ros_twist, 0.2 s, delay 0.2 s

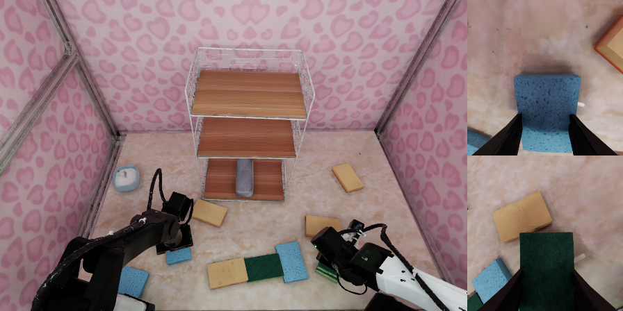R 182 -243 58, 48 -16 -86, -50 -86 -11, 58. L 237 245 19, 20 6 -98, 27 -96 -1, 61. Camera -111 55 885, 64 0 -77, 0 -100 -1

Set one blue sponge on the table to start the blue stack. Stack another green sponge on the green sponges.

right_twist: {linear: {x: 0.000, y: 0.000, z: 0.000}, angular: {x: 0.00, y: 0.00, z: 0.00}}
right_gripper: {position: 0.018}
left_twist: {linear: {x: 0.006, y: 0.003, z: 0.002}, angular: {x: -0.01, y: -0.02, z: 0.00}}
left_gripper: {position: 0.021}
